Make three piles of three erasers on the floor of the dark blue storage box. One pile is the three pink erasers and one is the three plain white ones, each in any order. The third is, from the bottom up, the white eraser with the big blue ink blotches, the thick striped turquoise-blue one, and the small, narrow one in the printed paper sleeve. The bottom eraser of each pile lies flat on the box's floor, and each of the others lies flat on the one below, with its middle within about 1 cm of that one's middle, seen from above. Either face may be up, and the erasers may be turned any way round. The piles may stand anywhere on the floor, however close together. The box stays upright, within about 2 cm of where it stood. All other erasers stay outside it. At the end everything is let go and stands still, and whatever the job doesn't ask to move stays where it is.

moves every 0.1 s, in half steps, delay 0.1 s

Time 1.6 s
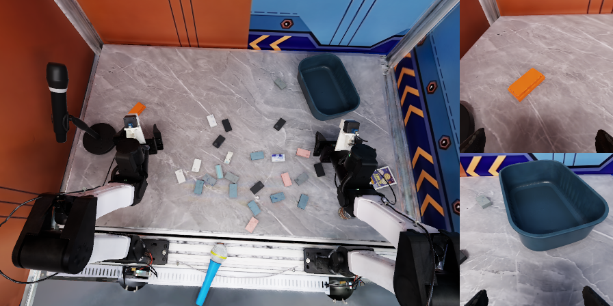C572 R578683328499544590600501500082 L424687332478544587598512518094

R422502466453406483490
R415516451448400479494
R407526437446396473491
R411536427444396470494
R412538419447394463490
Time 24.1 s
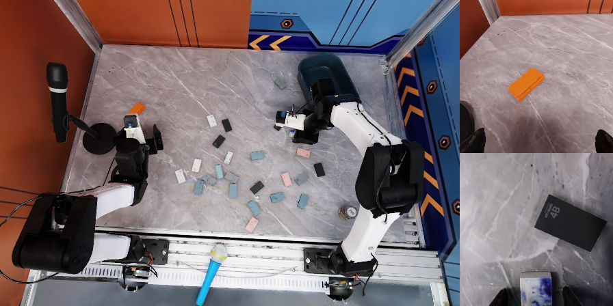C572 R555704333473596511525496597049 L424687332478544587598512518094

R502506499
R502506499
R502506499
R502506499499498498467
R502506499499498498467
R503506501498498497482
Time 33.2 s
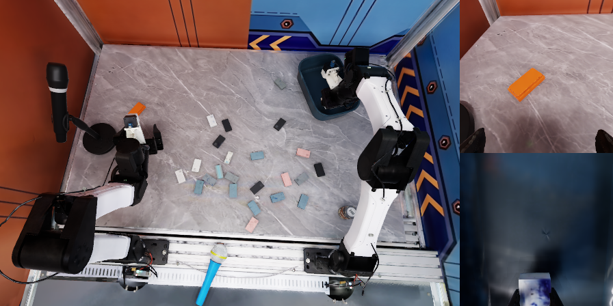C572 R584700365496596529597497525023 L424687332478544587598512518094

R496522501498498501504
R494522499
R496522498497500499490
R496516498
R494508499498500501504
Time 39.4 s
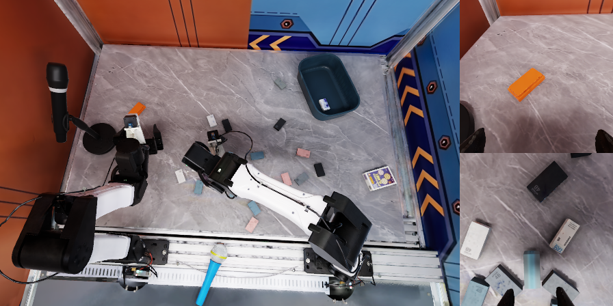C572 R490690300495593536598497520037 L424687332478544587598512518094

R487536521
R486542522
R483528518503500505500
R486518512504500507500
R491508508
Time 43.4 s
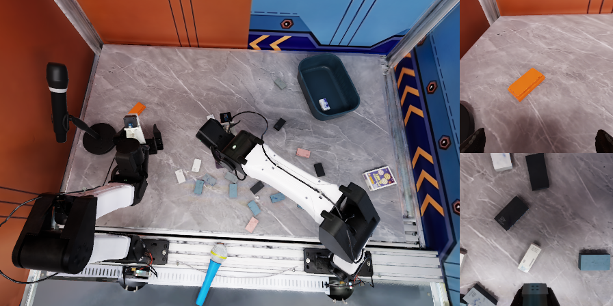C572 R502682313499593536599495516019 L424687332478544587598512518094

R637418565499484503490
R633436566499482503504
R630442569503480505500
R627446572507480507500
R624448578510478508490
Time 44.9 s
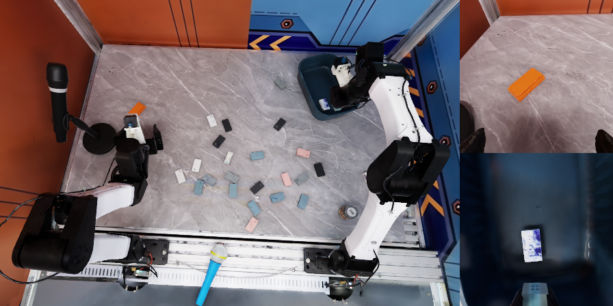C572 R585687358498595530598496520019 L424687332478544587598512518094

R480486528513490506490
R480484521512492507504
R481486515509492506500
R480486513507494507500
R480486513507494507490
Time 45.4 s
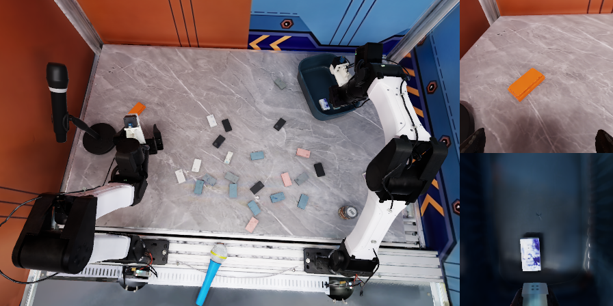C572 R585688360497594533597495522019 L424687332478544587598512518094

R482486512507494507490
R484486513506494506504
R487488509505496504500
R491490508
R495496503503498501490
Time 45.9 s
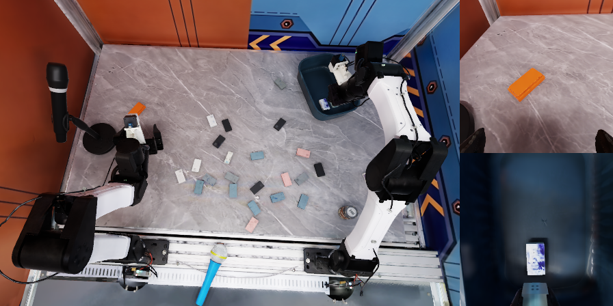C572 R583686362494594535597497524019 L424687332478544587598512518094

hold
R502498499500500500504
hold
hold
R502498499500502500490
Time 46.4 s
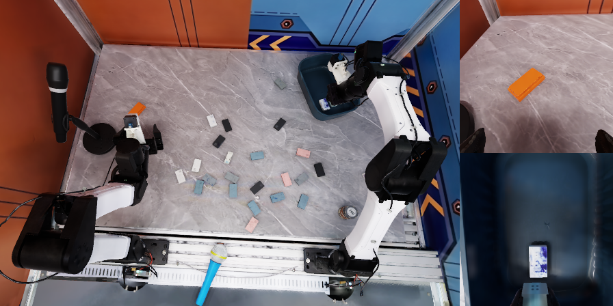C572 R583686362493593536597498525019 L424687332478544587598512518094

hold
R503498498499502498504
R503500498
R502498499
R502498499500500500490
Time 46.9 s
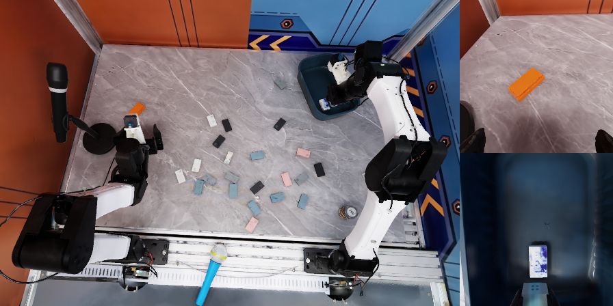C572 R583686362493593536597498525019 L424687332478544587598512518094

R499506506
R496514515500500500504
R495540525
R494568531
R494578523497500499490
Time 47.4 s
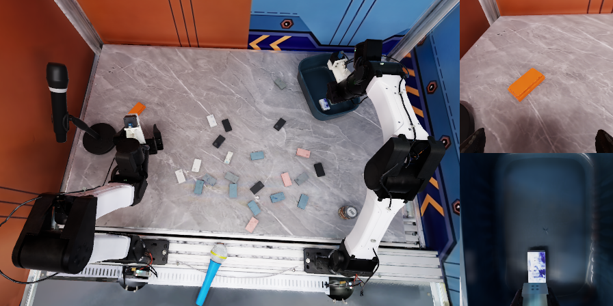C572 R583687364493593537597497525019 L424687332478544587598512518094

R495572518
R497548514502500499504
R498536508
R499530503
R499530498497500499490
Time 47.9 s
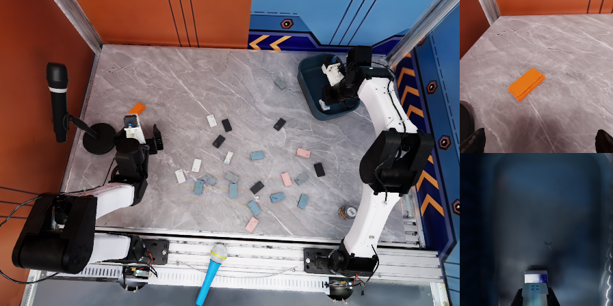C572 R582696367493593537597497526019 L424687332478544587598512518094

R498528497
R498526497496500501504
R498526497
R498524497
R498520497497500499490
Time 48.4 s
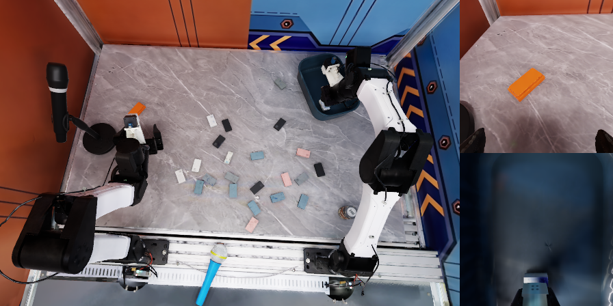C572 R582697367493593536597497526019 L424687332478544587598512518094

R498514497
R499508498500500500504
R500504500
hold
R502500499500502500490
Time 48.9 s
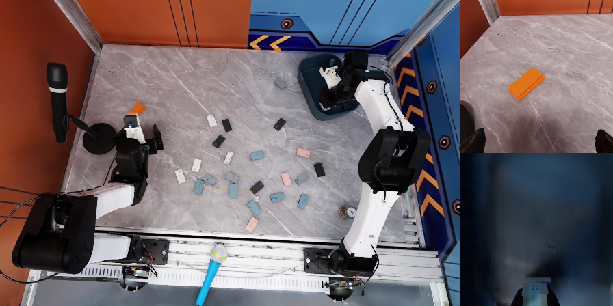C572 R582699367493593536597498526019 L424687332478544587598512518094

hold
R501500497499500498504
hold
hold
R500496500500500500490
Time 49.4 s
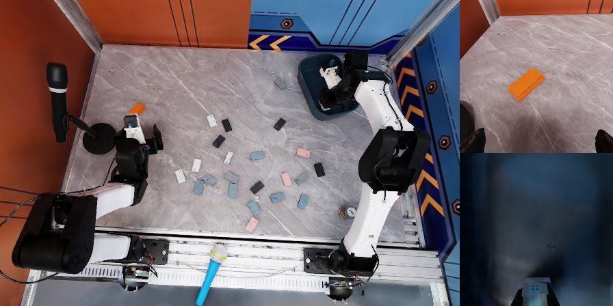C572 R582700367493593536597497525019 L424687332478544587598512518094

hold
R500496500500500500522
R500496500500500500522
R500496500500500500516
hold
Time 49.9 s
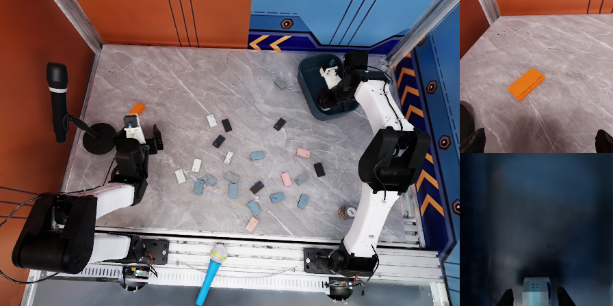C572 R582700367493593536597497525039 L424687332478544587598512518094

hold
hold
R500482500 L491492489500498500495
R499468503 L482486481501496497495
R506426484 L462466451502486492493
R510390465 L442454423501476487495
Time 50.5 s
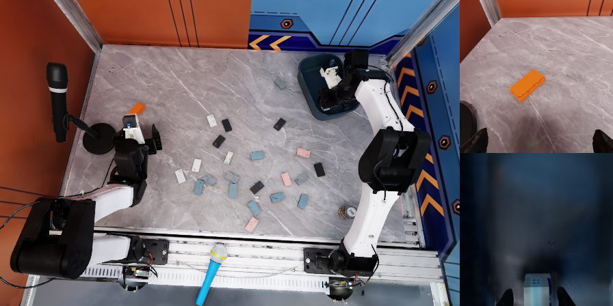C572 R582698367493594534597498525039 L423685331478542588597512519089

R483364435 L428450406499470481500
R454336420506500501500 L426458400497468478500
R410362408508502502500 L441492415488476482500
R372408402507506503500 L462524432479486487500
R353466401505514504500 L486550457474496491500
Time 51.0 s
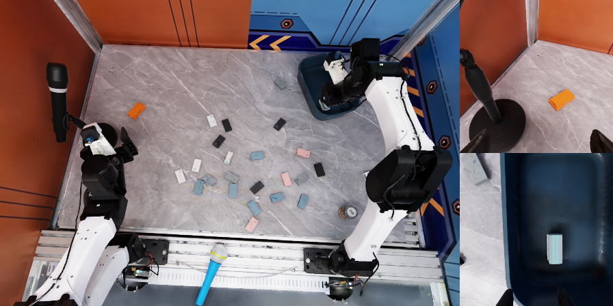C572 R573677355493593536596497526039 L410666317465533588593499537085

R354492414509524503500 L498550475477500491500
R362498431518534505500 L504538485484502494500
R367488444525540505500 L503524491491502497500
R368482453531544506505 L500516493495500496500
R367482456532546508505 L500514493
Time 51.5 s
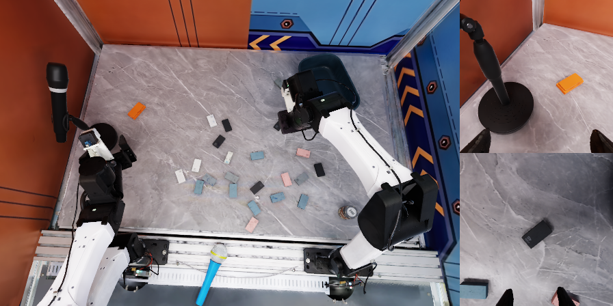C572 R540680334496593535598496521041 L409671313465542584592501538085

R368488453530548509505 L500512493
R371492451530548509500 L499508496
R372500453529550507500
R374514454525550505500
R371524458524550503500
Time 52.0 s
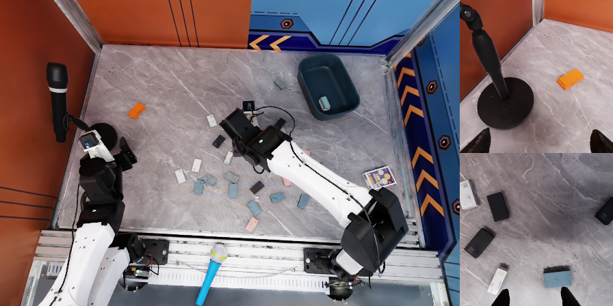C572 R508680319501588548600497504046 L409673312466544583592500538085

R376524455523548502500
R385524454521544498500
R395524454518538498500
R430522467514532496505
R464522478510524493505
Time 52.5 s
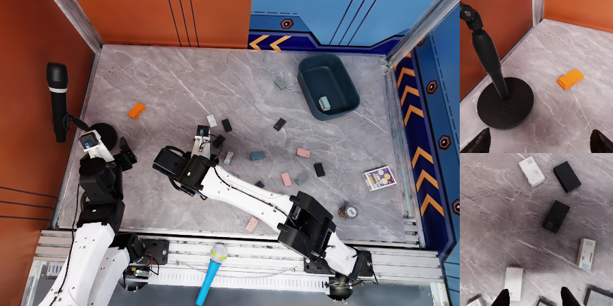C572 R476687306507583556599501486047 L409673312466544583592500538085

R497516492506518491500
R512510507506514491500
R516504513507512493500
R515502512507508493500
R516500513506506494500
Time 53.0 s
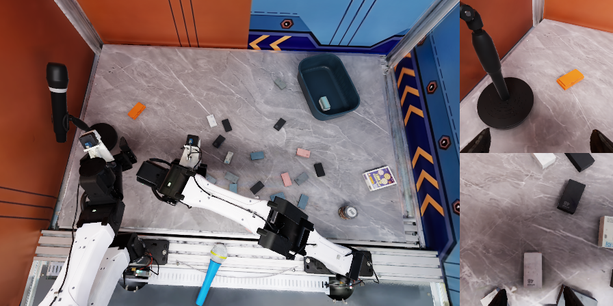C572 R471690303511582556598500479050 L409673312466544583592500538085

R514500514506504494500
R514500514506504494500
R513500513506504494500
R509500511505504497500
R508502509
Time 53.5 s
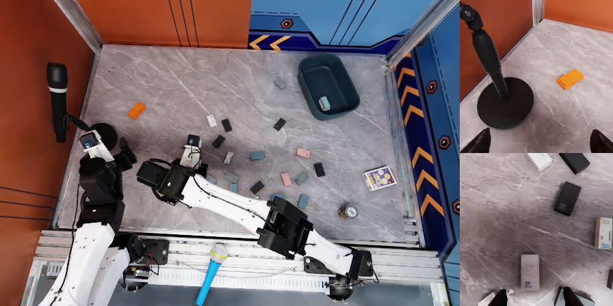C572 R471690303513581557598499478050 L409673312466544583592500538085

R506500506
R503500505
R504502502
hold
hold
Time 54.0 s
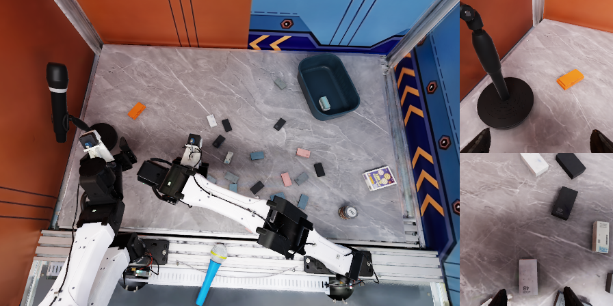C572 R472690304514580558597499477050 L409673312466544583592500538085

hold
hold
hold
hold
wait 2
R497496499
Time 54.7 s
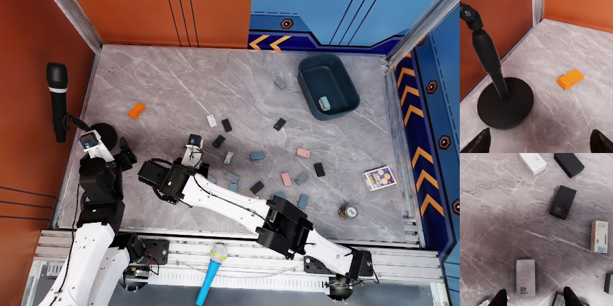C572 R473691304515580558597498477050 L409673312466544583592500538085

R494506506
R491516511
R486540514
R481564518
R480568513
R484560508
R486540504
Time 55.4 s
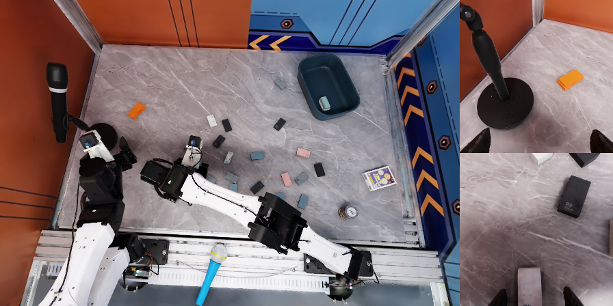C572 R471699306516580557597498476050 L409673312466544583592500538085

R491528504
R492520503
R496518501
R500518500
R502516499
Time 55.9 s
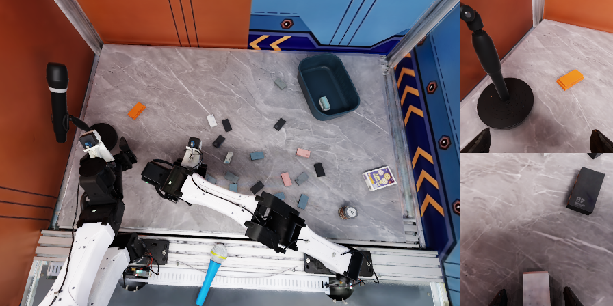C572 R470702307514580558597500476050 L409673312466544583592500538085

R502516499
R502514499
R502508499
hold
hold
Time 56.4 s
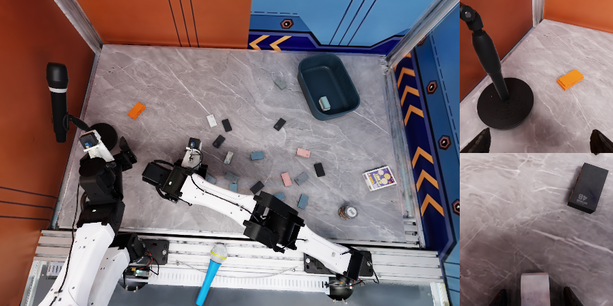C572 R470704307515580558597499477050 L409673312466544583592500538085

R499502498499500498465
R499502498499502498465
R499502498500502500481
R498502497498502501494
R499502496498500501494
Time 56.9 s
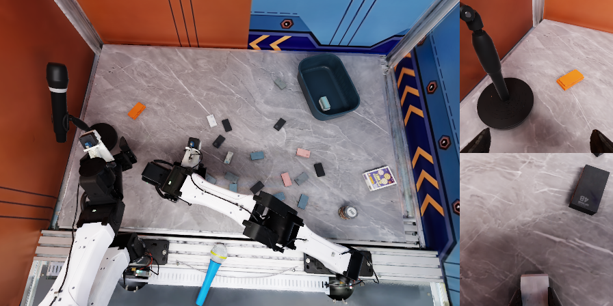C572 R470704307515580558597499477022 L409673312466544583592500538085

R501502497498500501494
R499498496498500501504
R501496497
R501478497
R499462496
R508426497
R512392499
R543360514502498503500
R569328531505496504500
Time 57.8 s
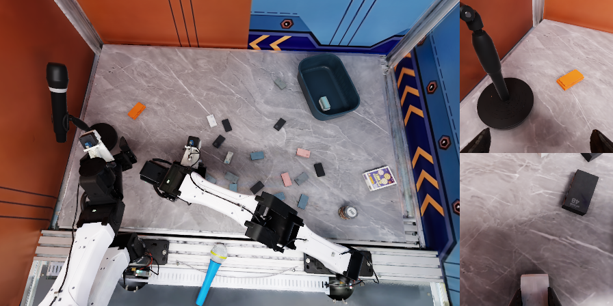C572 R471700306517581556597495477022 L409673312466544583592500538085

R603316554506488506500
R619318570508480509500
R630352577507470507500
R622380582507462507500
R614406585510456508500
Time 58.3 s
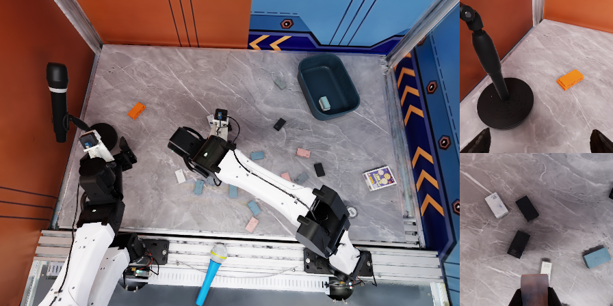C572 R495676317516582555598494481022 L409673312466544583592500538085

R610416586510452508500
R609424588511450509500
R607424592515448512500
R605432593517446511500
R605438593518444509500
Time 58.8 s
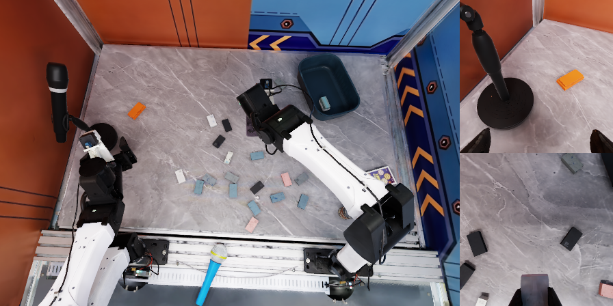C572 R525670334505585552600494499022 L409673312466544583592500538085

R601448594518442509500
R601456594519442507500
R598468596519442507500
R593482604521442506500
R586506608519442504500
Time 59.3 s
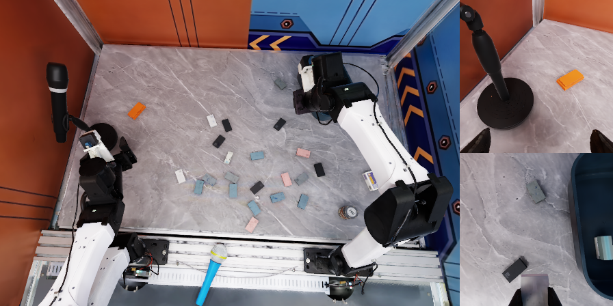C572 R554670352490585551598498521022 L409673312466544583592500538085

R584522605518444502500
R567538597518452502500
R552550585517460503500
R523542564517468503500
R501526552518476502500
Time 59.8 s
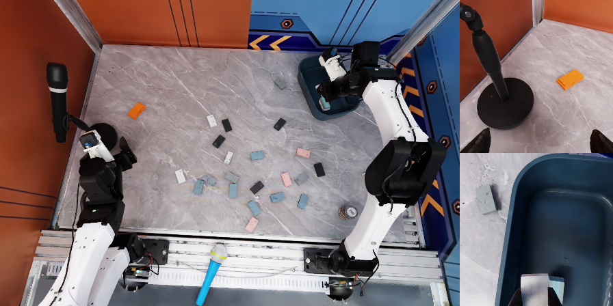C572 R575685369479585548592500540022 L409673312466544583592500538085

R486496540519482504500
R483474540521486503500
R486460536521490503500
R488460532521492503500
R488462525518492502500
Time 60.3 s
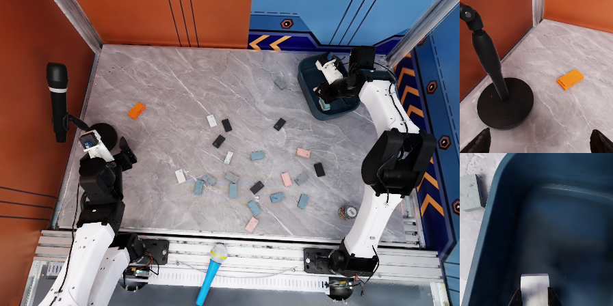C572 R576692372475585547589501546022 L409673312466544583592500538085

R488464522517492503500
R487466521516492502500
R489466519516494502500
R491468518514494503500
R492470513511496502500
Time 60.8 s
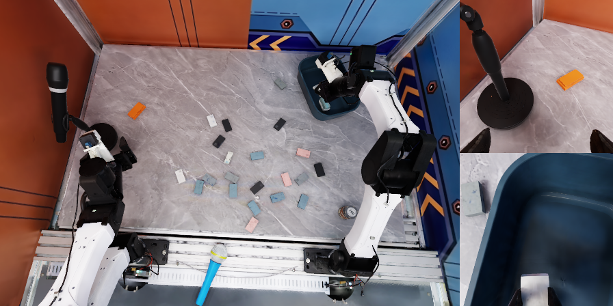C572 R575691374474583549588500548022 L409673312466544583592500538085

R494474509508498502500
R496478505
R498480504
R498482501
R500482500
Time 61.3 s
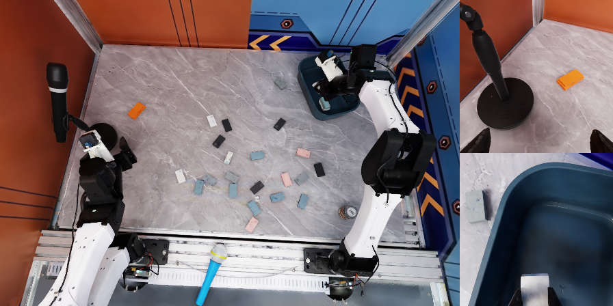C572 R574690375472581551587499549022 L409673312466544583592500538085

R500484500
R500486500
R500490500
hold
hold
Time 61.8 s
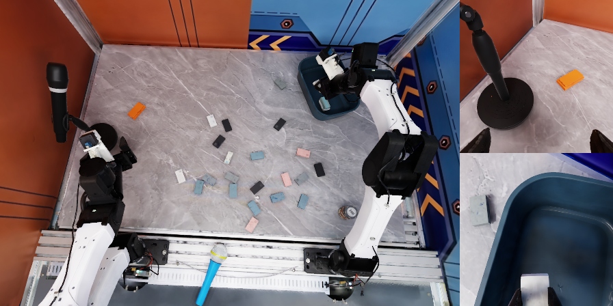C572 R574688375472580553587498549022 L409673312466544583592500538085

R502504499
R502504499
R502504499
R502504499
R502504499
R502504499
R502504499
R502504499
R499510510
R496516522
R495542539
R493586548493500500500
R496622529486500500500
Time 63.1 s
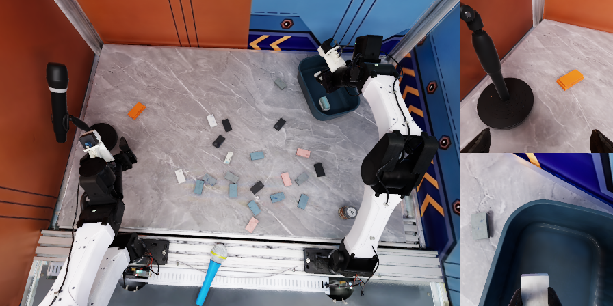C572 R574682381472577557587495549022 L409673312466544583592500538085

R498632511483500499500
R501606497486500500500
R502574499494500499500
R501558502
R501558497
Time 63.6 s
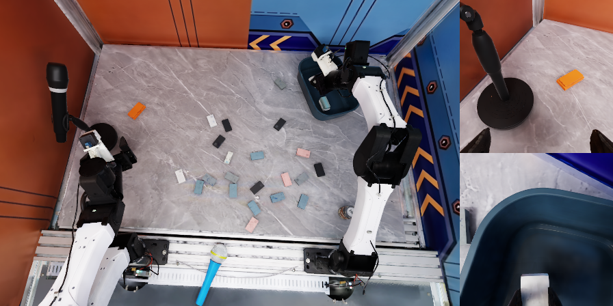C572 R573694384472579554587497549022 L409673312466544583592500538085

R501554494493500500500
R501554494492500498500
R502556492490500499500
R502554492490500499500
R500552493492500498500
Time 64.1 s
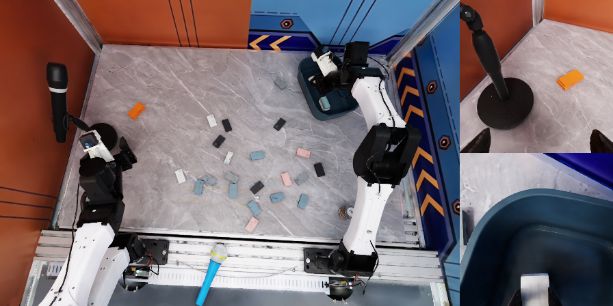C572 R573696384472579554587497549022 L409673312466544583592500538085

R500540493494500499500
R501520494
hold
R501494504
R499496503
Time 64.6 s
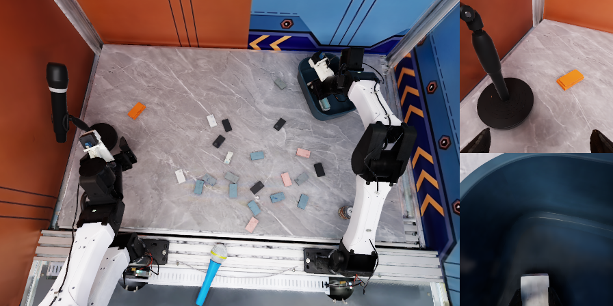C572 R573702383472581552587499549022 L409673312466544583592500538085

R500496500
hold
hold
hold
R500498500500500500522
R500498500500500500522
